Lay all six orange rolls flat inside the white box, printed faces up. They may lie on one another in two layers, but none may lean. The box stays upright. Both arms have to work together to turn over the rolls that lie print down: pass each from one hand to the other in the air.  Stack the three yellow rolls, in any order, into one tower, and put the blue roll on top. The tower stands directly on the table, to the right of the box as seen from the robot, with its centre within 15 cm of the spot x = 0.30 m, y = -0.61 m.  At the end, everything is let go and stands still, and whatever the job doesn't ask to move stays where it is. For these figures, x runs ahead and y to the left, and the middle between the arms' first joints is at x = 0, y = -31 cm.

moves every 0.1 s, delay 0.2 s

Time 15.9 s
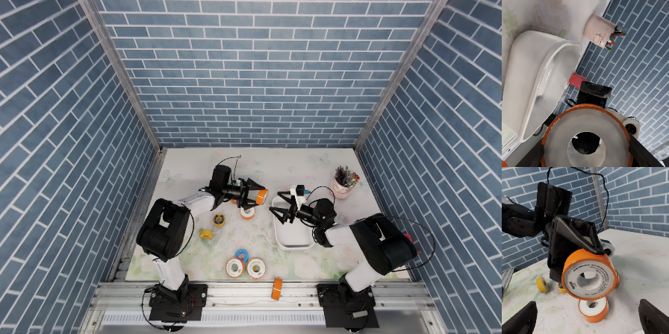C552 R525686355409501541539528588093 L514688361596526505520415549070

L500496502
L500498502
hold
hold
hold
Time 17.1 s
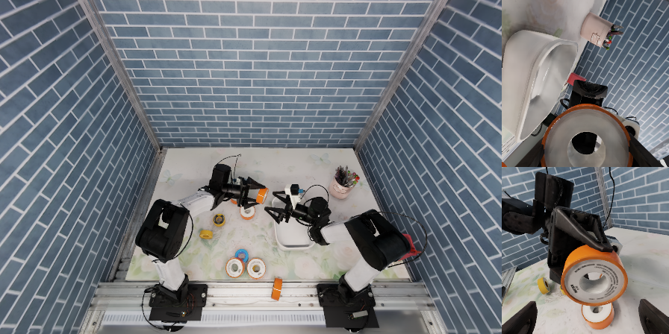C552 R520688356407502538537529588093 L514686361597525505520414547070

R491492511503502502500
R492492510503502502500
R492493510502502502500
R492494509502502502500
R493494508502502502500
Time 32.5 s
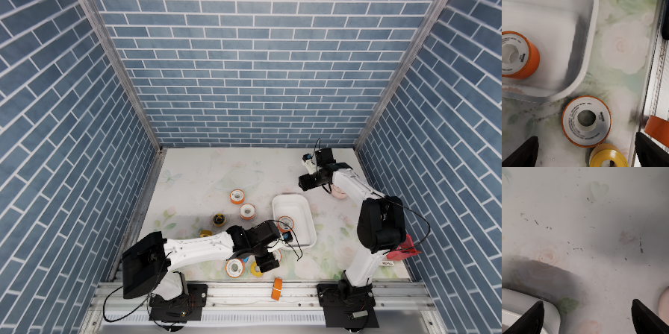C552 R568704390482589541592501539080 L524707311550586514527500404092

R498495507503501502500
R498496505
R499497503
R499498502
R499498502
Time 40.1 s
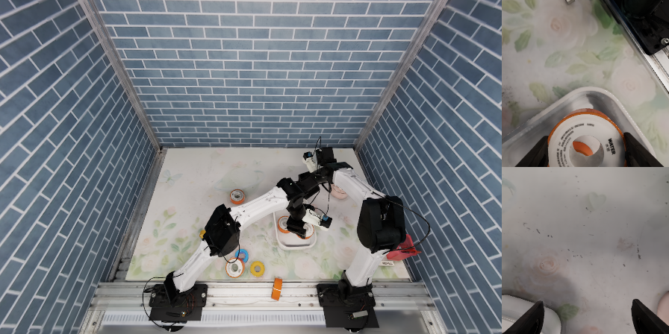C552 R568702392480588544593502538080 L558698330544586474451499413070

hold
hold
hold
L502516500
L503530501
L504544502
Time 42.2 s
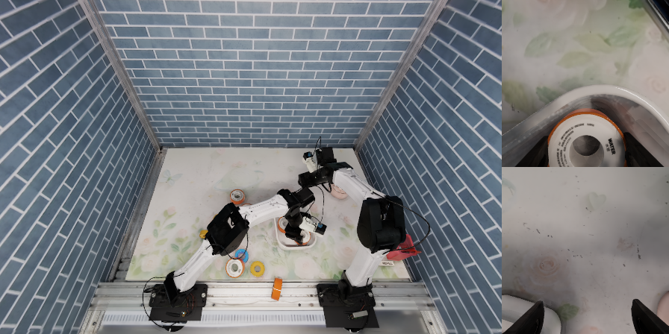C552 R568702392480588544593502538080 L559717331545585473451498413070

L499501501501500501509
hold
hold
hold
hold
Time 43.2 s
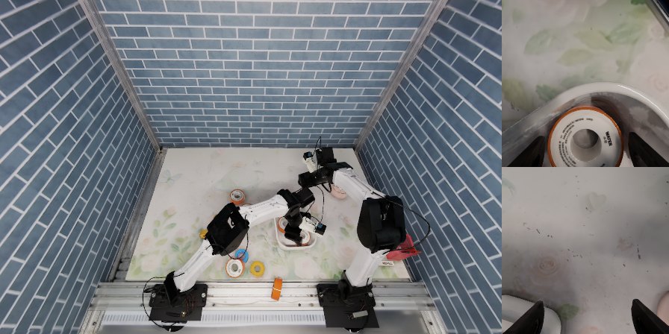C552 R568702392480588544593502538080 L559718331544586474451498413080

L495460503500498500500
L485465504498496502500
L483474502498496502500
L476473510500493500500
L468471519501490498500
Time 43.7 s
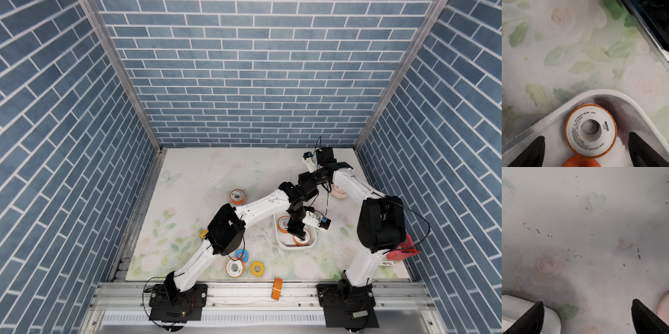C552 R568702392480588544593502538080 L559707332544586474451499413080

L461467526502487497500
L471468525504489495500
L474471524504489494513
L473475522504490495513
L467476523503488495507
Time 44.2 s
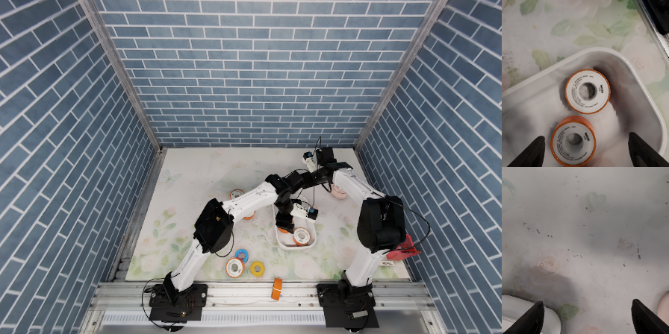C552 R568702392480588544593502538080 L547702338545587478461497408082

L473475523504490495500
L472474524505489495500
L472475523505489495500
L466477523504488495500
L471478521504490496500
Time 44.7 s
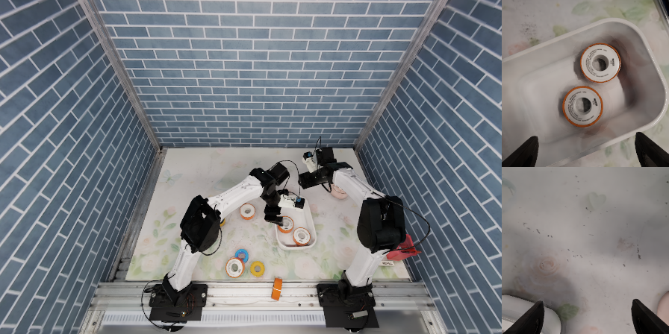C552 R568702392480588544593502538080 L537699345548586485471499404092

R489500495500497500500 L471478522504490495500
R479499491500495500500 L470479522504490496500
R471499487500493500500 L464481523504489496500
R473499487500493500500 L471481520504490496500
R470497484501493500500 L470481519504491496500
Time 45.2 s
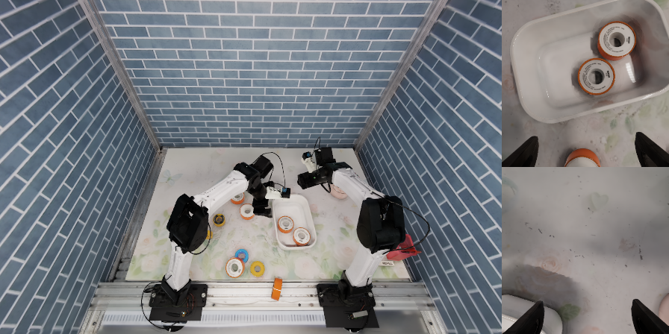C552 R565703391480588544592502539080 L523696354550586493485501401092

R467494483501492501500 L470480519505491496500
R461492481502491501500 L464480522505489496500
R466488485503492502500 L470481519505491496500
R466487485503493502500 L471481519505491496500
R466487485503493502500 L470482519505492496500
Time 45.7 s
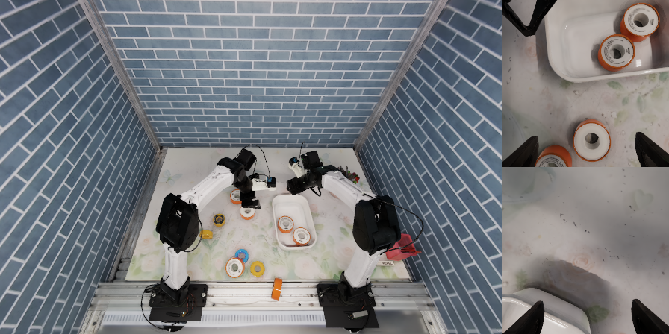C552 R552705385475589539586502551080 L509693363551586501499502400092

R461488482503492502500 L465482521505490496500
R467487485503493502500 L470482518505492496500
R467489485503493502500 L471481517505492496500
R466490486503493502500 L471480517505493496500
R460490484503492502500 L466479520505491496500
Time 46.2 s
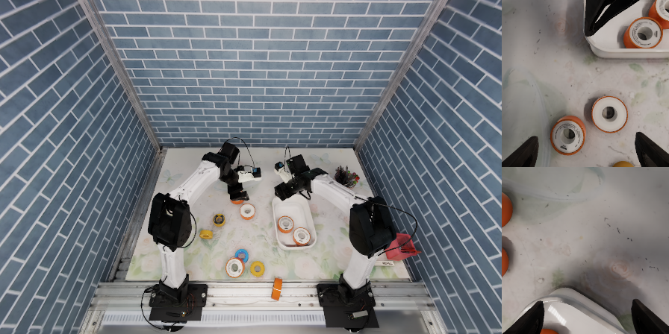C552 R538705379471589535579502561080 L497692371551585509512504401092

R466490488503494502500 L472478517505493495500
R464492489503494503500 L473478518506493495500
R463493491502494503500 L473478519506493495500
R458496489502492503500 L468479522506491495500
R464497491501493502500 L474480519506493495500
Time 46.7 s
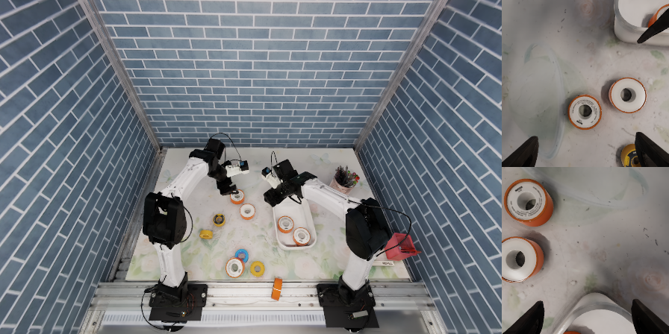C552 R525704372467589532572502570080 L484691378550585516524505403092

R464499488501493502500 L474484520505493495500
R463498489501493502500 L474486521505493495500
R457499486501492502500 L469487526505491495500
R464498488501493502500 L474491522503493496500
R464499487501493501500 L479494519503494496500
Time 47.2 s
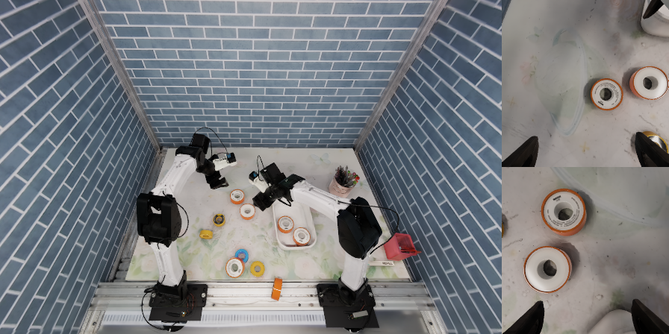C552 R512705367463588529564501577080 L471687386548584526535508407092

R464500487500493501500 L482494517503495496500
R466499489500493501500 L484493514503495496500
R464503485500492501500 L489492512503497496500
R463506482499491500500 L497492508503499496500
R459507481500490500500 L502492505503500496500
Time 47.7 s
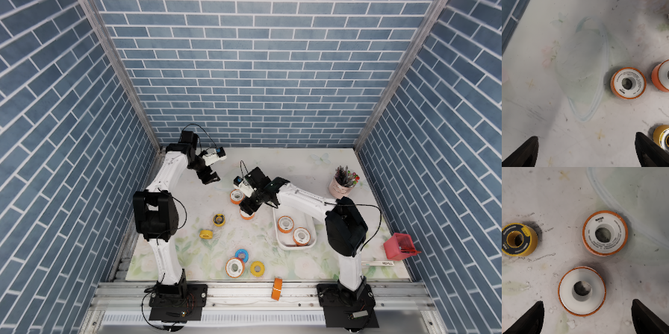C552 R498705363459587526555501583080 L461688391546583531543509410092

R467505485500492500500 L503492504502500496500
R470505485499492500500 L503493504502500497500
R473504487499493500500 L503492504502500497500
R472504487500492501500 L502494503502500497500
R475505486499493500500 L501496502
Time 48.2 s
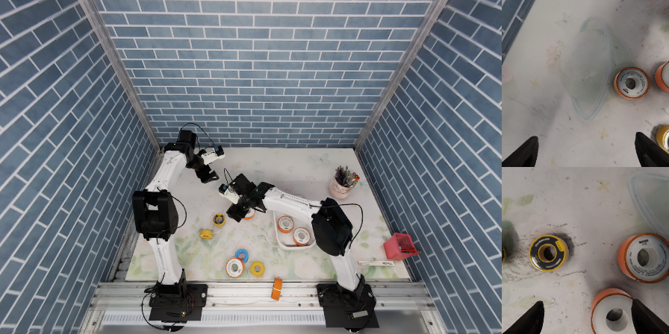C552 R485708356457588521546501589080 L460687393547583532544510411092

R478505486499493500500 L500497501
R481503489499494501500
R487501491499495501500
R489501492499496501500
R488501492499496501500
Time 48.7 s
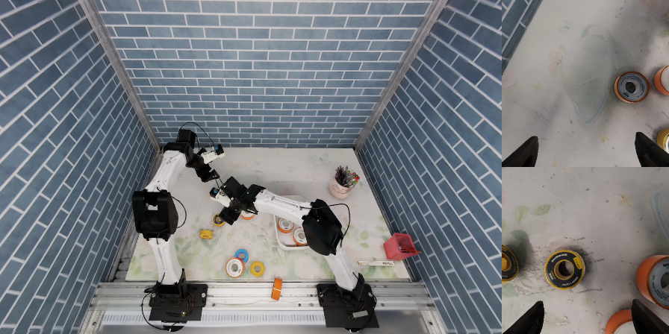C552 R476710353456588519540501592080 L461686393549581533544510411092

R487501491499495501500
R487502490499495500500
R487502490498495500500
R490501491498496500500
R493501492498497500500
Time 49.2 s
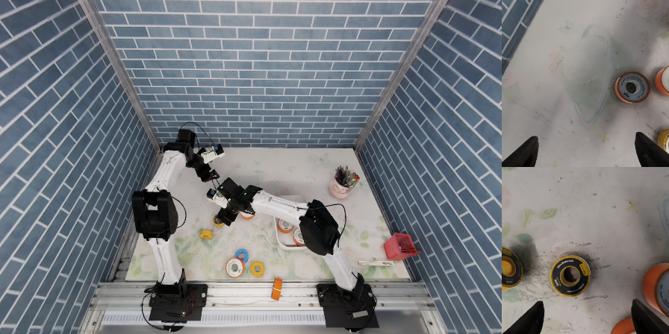C552 R473711352455587518538500592080 L461686394549581534545510411092

R496501493498497500500
R496501493499497501500
R495500494499497501500
R495500494
R496500494
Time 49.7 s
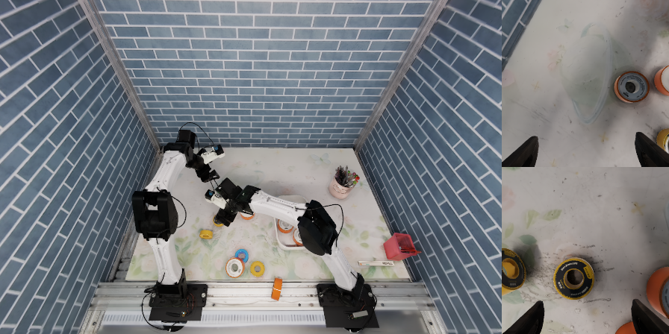C552 R472711352455588517537501593080 L461686393549581533545509411092

R497501496
R498501498
hold
hold
hold
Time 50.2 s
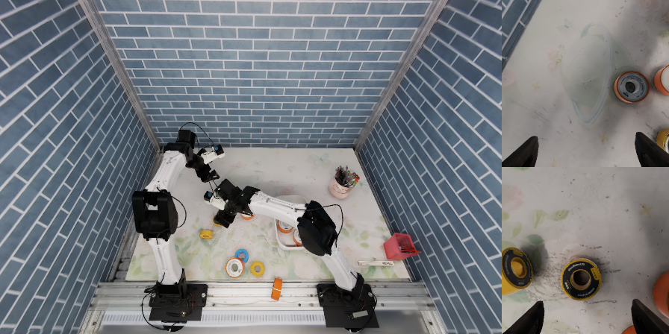C552 R471711350454588515534502594080 L461686393549581533545509411092

hold
hold
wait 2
R497508499 L488492502500497500500
R495517497 L476483503500494500500
R494521496 L472478504500493500500
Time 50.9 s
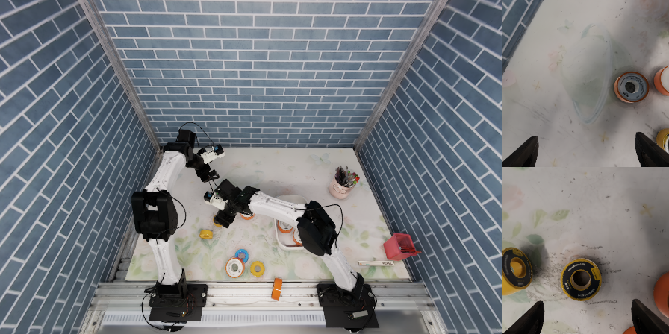C552 R471711350454588515534502594080 L461686393549581533545510411092

R496525496 L473474505501493500500
R498523498 L479479502499495500500
R499519501 L484485500498496500500
R499516502 L486489500497497500500
R499514501 L489495500497497500500
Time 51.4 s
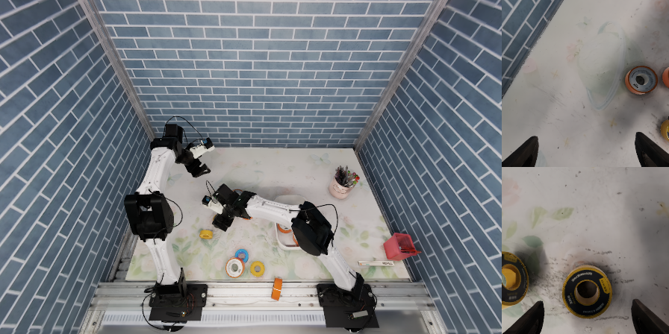C552 R468718349453587514533502594080 L450677395545580540552512416092

R500513501 L491499500496498500500
R501512500 L492503501496498500500
R502511500 L493503502496498500500
R502511499 L493505504496498500500
R502512499 L496508504496499500500
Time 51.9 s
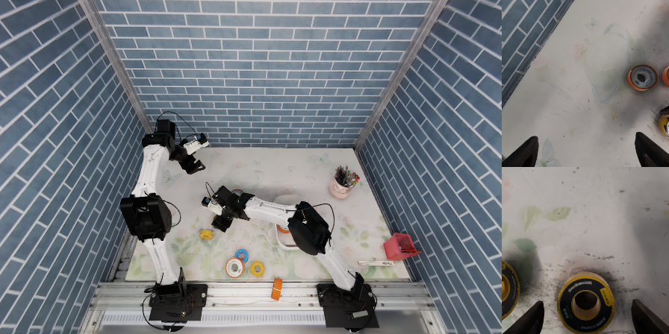C552 R467721349453587515533502595080 L445672394544579542556513418092

R502513499499502498500 L497511504496499500500
R503512499499502498500 L499514504496500500500
R504510499499502498500 L499514504496500500500
R504506500 L499514504496500500500
R504504500 L499514504496500500500
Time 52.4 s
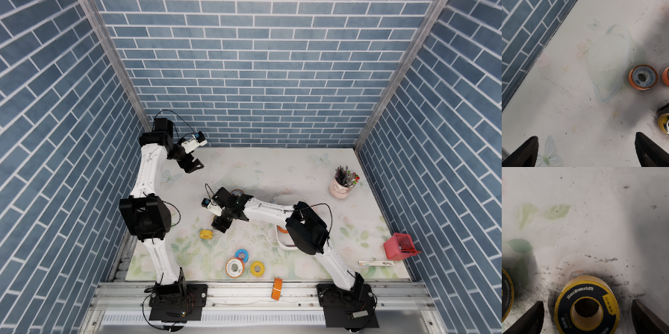C552 R466724349453587515532502595080 L444670394543579543556513418092

R504505499 L499511504497500500500
R504505499 L499506502
R504504500
R503502500 L500497501
L500497500
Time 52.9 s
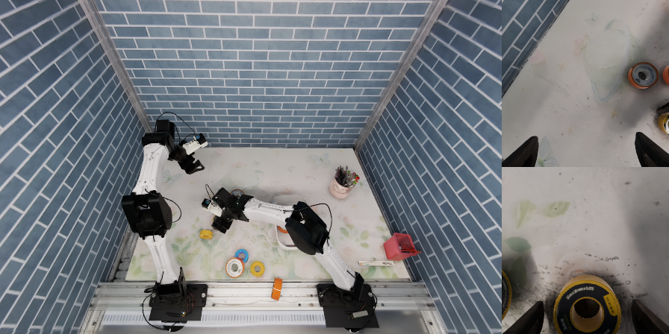C552 R467725349453587514533502594080 L444674395544581539556509418092

L499498500
hold
hold
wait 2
R500499500500500500460
R500499500500500500460
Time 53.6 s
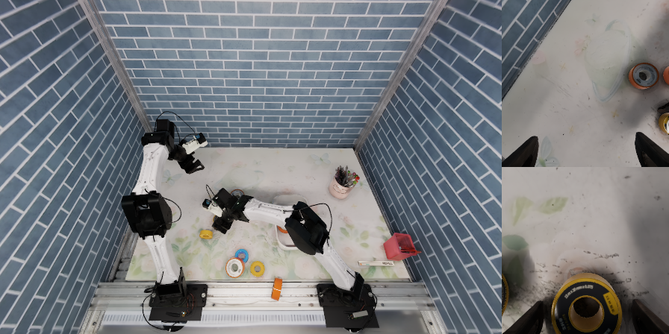C552 R467725349454588515534502594080 L444673395544581540557510418092

R500499500500500500460
R500499500500500500460
R500499500500500500460
R500499500500500500460
R503485503500502500490
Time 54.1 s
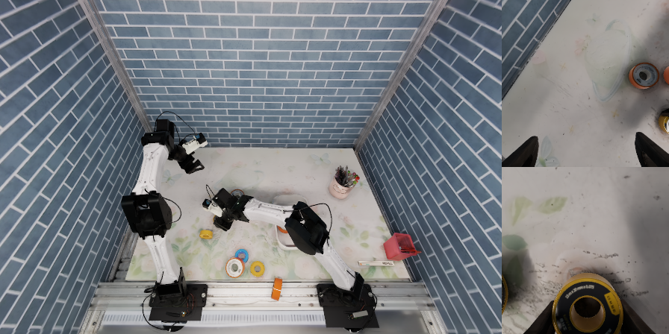C552 R467725349454588515534502594055 L444673395544581540557510418092

R507471507
R508465508500503500490
R514456515500505501490
R520448522502508503490
R522448526502509504490
R525446528503510504490
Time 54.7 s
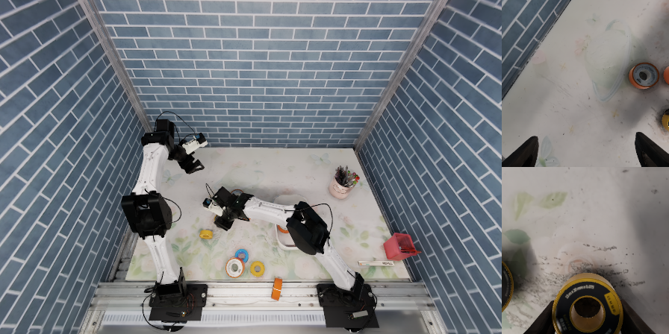C552 R469722349457589514536503593055 L444673395544581540557510418092

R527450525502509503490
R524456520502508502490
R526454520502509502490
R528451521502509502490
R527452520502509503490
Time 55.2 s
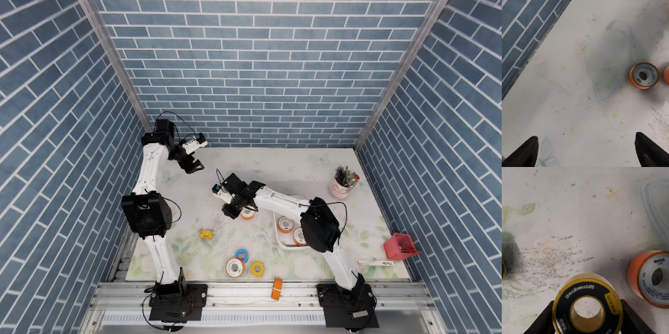C552 R478711357458589518545503589055 L444673395544581540557510418092

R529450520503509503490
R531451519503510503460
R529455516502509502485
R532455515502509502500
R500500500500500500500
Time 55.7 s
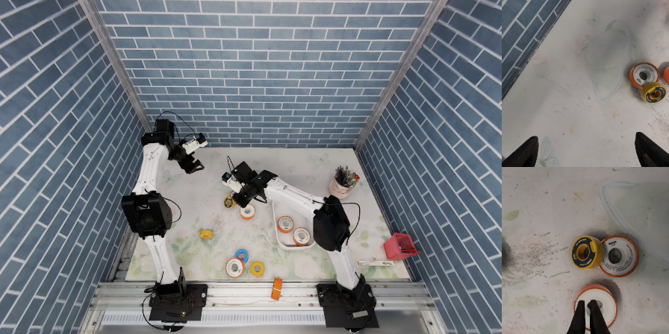C552 R489700364460589523555503583002 L444673395544581540557510418092

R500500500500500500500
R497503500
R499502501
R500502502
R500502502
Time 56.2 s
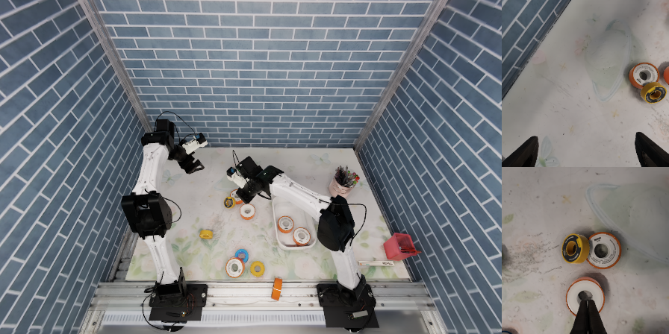C552 R492696366461589525558502581000 L444673395544581540557510418092

R500502503 L503501485499495500488
R500502502 L505503471498489499488
R500502502 L506501468499488499494
R499502502 L507495472502485499500
R499502501 L508496475502484499500
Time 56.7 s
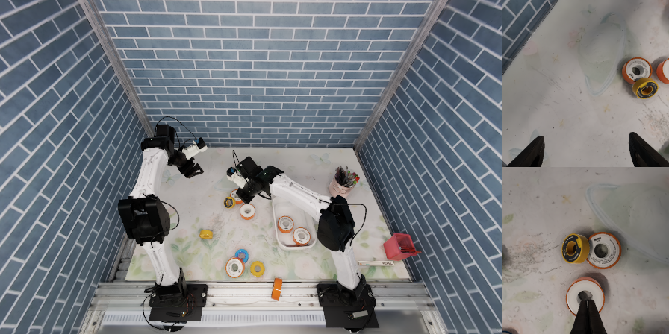C552 R492696366461589525558502581000 L444676388542582538561506421081

L508502478500485499500
R499498501 L507506477499484499500
R499497501 L506510476500482499500
R499497501 L506512478499484499500
R495500501503494499500 L506513477500483499500
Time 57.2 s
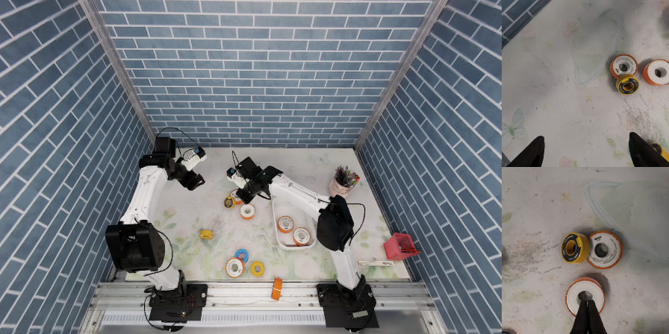C552 R492697366462589525558502581000 L446675375535582544572506431081

R492502502506488497500 L505513479500482499500
R491503502507486496500 L504515480500483499500
R490506502509482494540 L504513481500483499500
R488506501510479493540 L503513483500483499500
R486507501512476492540 L504515479500482499500
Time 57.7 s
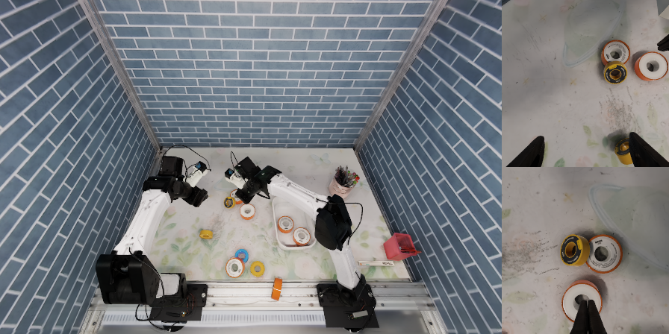C552 R491698367462589525553499585000 L450681360527584546583504444081

R486507502512474491540 L504516477499482499500
R487508502513474491534 L504516477500482499500
R488508502513473491516 L503516478499481499500
R489508500513473490500 L503519478499481499500
R487508501513473490500 L502520479499480499500
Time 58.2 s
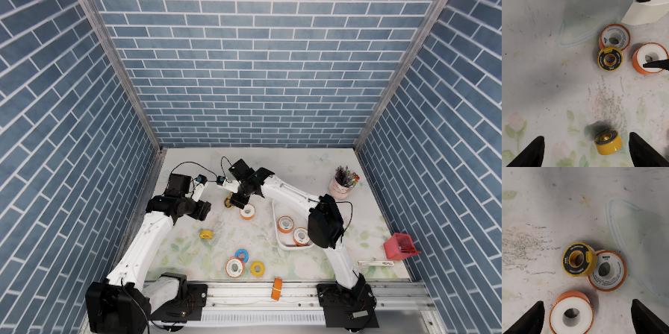C552 R485702367462589525526484595080 L453687347519585549592502460081

R487507502513473490500 L501522479499480499500
R488508501513473490500 L500522480499480499500
R493506500509480492500 L499515489500484499500
R497505499507486494500 L498513491501484499500
R498502499505490496500 L499513492501485500500
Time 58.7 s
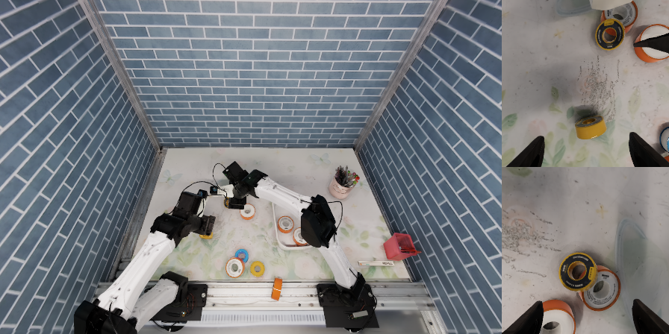C552 R481705368463589526497470595081 L455695336512587549597501475081

R498501499504492496500 L499514490500486500500
R498502499503493497500 L500513492500488500500
R498502499502495497500 L497511494500489500500
R499503498501496497500 L497510495500490501500
R499503498501496497500 L498508495500491501500
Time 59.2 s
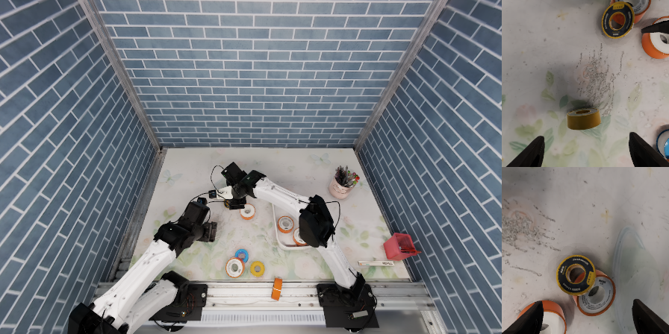C552 R479705369463589527483465592081 L456700330507587549599499487081

R500503497501496497500 L498508495500492502500
R501503496501496497500 L497509495500492502500
R501503496501496497500 L496510494499493502500
R501503497500497497500 L496508496499494502500
R501503497500498498500 L496505498500495502500
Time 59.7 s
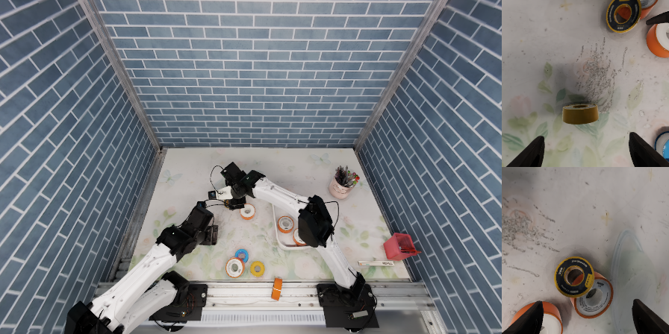C552 R478706369463589527479463591081 L457702327504587550600498495081

R501503498 L496504500500496502500
R502502498 L496504500500497503500
R502502499 L496504500499497503500
R502502499 L497504500499498503500
R501502499 L497504500499498503500
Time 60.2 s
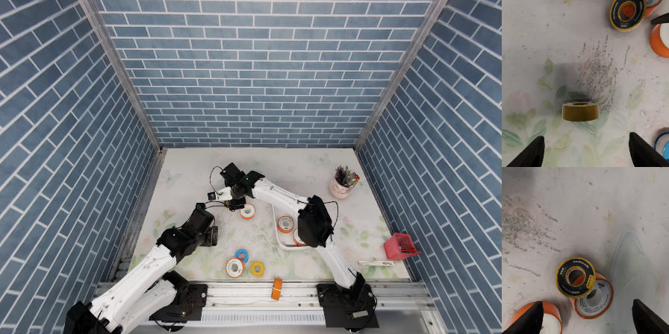C552 R478706369464589527477463590081 L457703327504587550600497497081

R501502499 L498503500
R501502499 L499502500
R501501499
hold
hold
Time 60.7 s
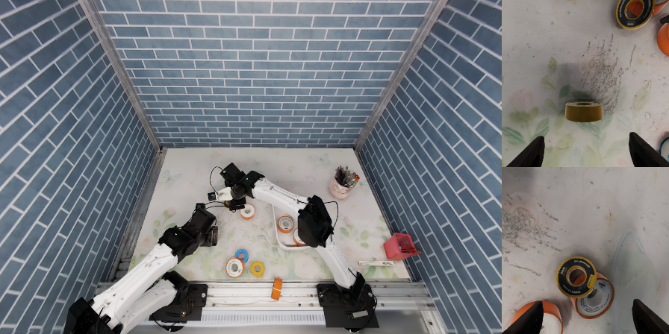C552 R478706368464589527477463590081 L456704327500587549600500500081

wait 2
R498514503500500501500
R496528506500499502500
R494540510500498504500
R492531511501498505500
R488523510501498505500
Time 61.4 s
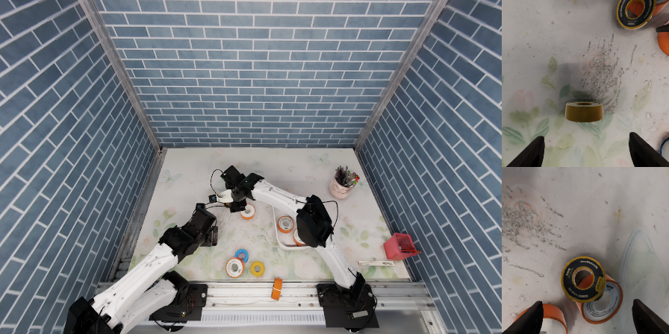C552 R479712368466590526476465590081 L456704327500587549600501500081

R488514511502499506500
R490505511502499506500
R493502509501499505500
R495501507501500504500
R497501506
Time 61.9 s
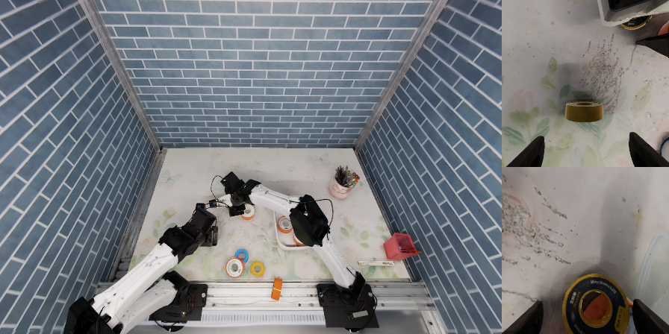C552 R477721369464590526475464590081 L456704327500587549600501500081

R497502506
R498502505
R498501505
R500501504
R500501502
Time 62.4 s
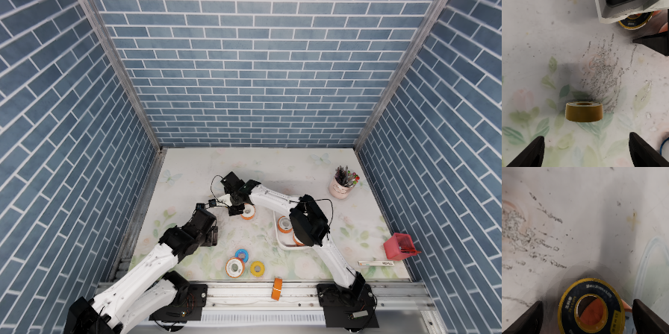C552 R476721369462589526476463590081 L456704327500587549600501500081

hold
R499500499500499500460
R500500499500499499460
R500500499500499499460
R500500499500500499460
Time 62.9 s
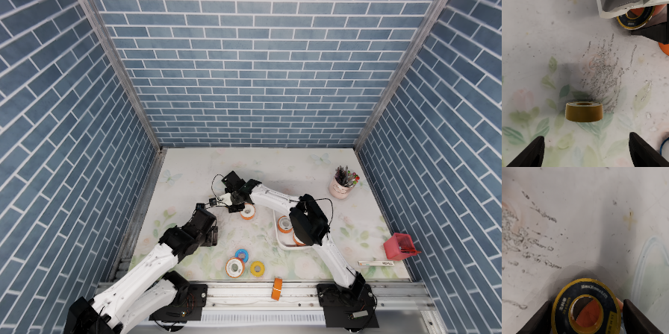C552 R476721370461588526476463590059 L456704327500587549600501500081

R500500499500500499460
R500500499499500499460
R505482497
R510464495
R524452505499507503490
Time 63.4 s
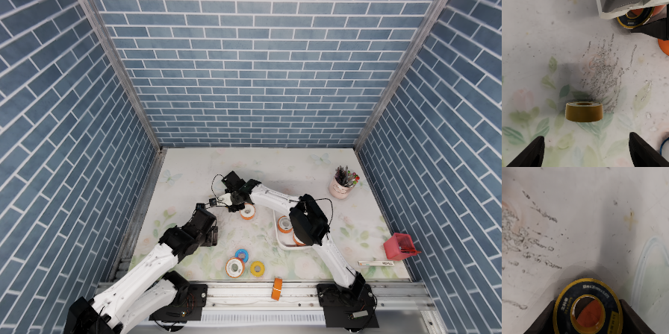C552 R476721370461588526476463590054 L456704327500587549600501500081

R536440517500513507490
R543436524501517510490
R545441524501518510490
R542452518500517510490
R528467508500512508490
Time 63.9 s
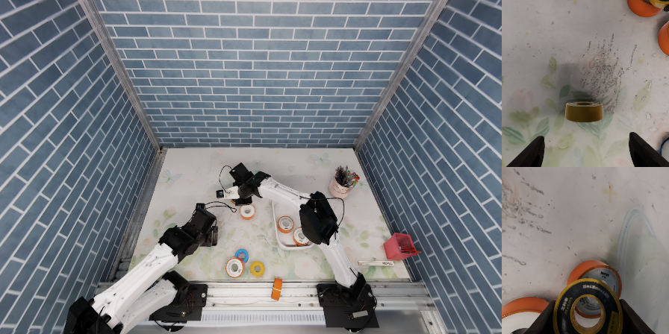C552 R487711375463589528486465593054 L456704327500587549600501500081

R527470506500512508490
R529466508501513509490
R535460511502516511490
R529459512503514511490
R529459511504514511490
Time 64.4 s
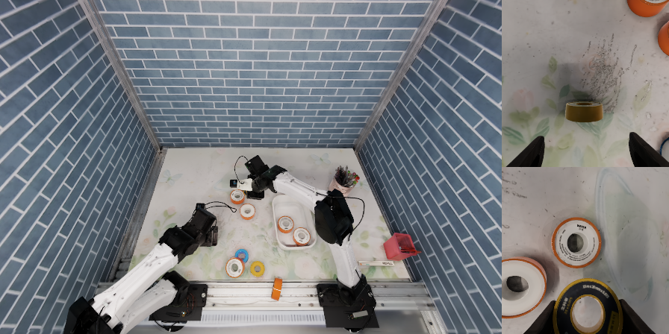C552 R501706379465589530502469595054 L456704327500587549600501500081

R530463508504514511490
R537466505503515511490
R530467506503513510490
R531467506505514511490
R532470504505514512490
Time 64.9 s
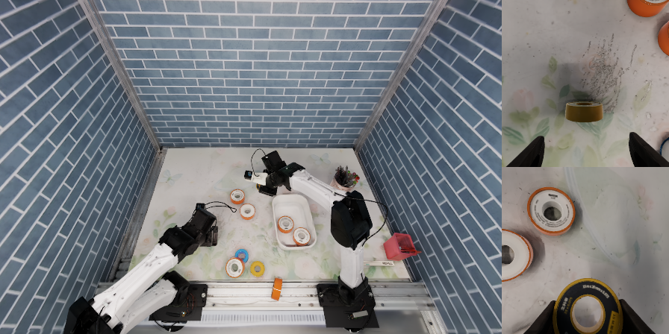C552 R514700381465587535519470594054 L456704327500587549600501500081

R540474500504516512490
R531473503505514511490
R530473503506514511490
R531475500506514511490
R529478498505513510490
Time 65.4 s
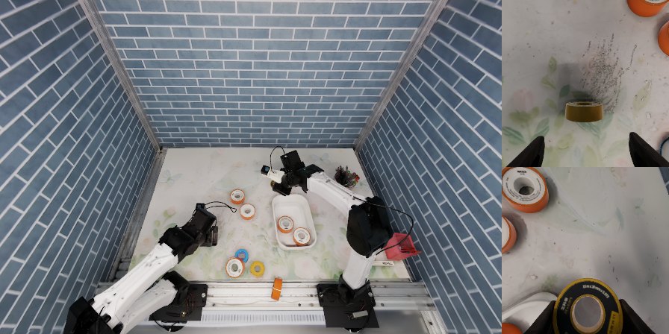C552 R531697382466585541539473588054 L456704327500587549600500500081

R535478498506515511490
R535478497507516512490
R531480495506514511490
R532480495507515511490
R532481494507516511490
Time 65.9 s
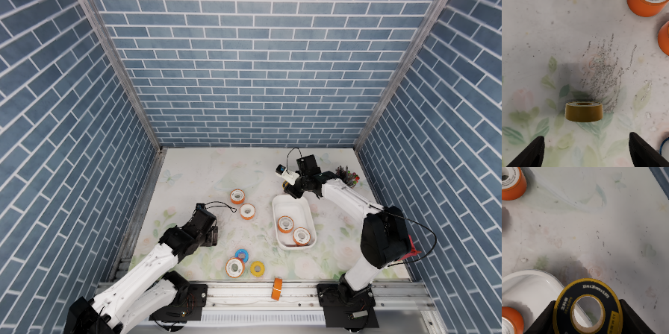C552 R546697379468583546555477580054 L456704327500587549600500500081

R529485492507514510490
R531485491507515511490
R531487490508516511490
R528487491507514510490
R528489489508515510490
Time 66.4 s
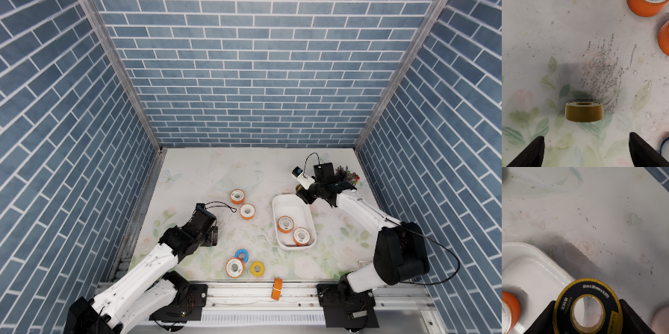C552 R559698375470580552571482568054 L456704327500587549600500500081

R528491488509516511490
R525493488508514510490
R525496488508515510490
R525498488509515510490
R522500488509514509490
